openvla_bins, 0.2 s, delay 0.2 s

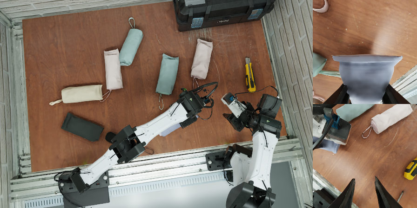R 293 31 1098, -38 -21 90, 71 -69 14, 45. L 103 48 1148, -5 19 98, 49 86 -14, 54. Camera 1193, 1 -18 -98

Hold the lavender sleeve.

128 128 128 128 128 128 122 128 126 129 128 123 100 119
